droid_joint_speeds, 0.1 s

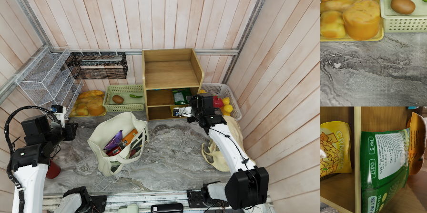R joints 8 76 67 -23 -5 -89, 406 -234 255, 82 20 -54, 54 6 84, 92. L joints 14 51 65 -50 11 8, 273 336 294, 81 0 -58, 0 -100 0, 40. Camera -119 -55 879, 64 -3 -77, -4 -100 0

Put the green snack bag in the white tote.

[-0.07, 0.10, -0.04, 0.18, -0.02, 0.00, 0.01, 0.00, 0.00, 0.00, 0.00, 0.00, 0.00, 0.57]
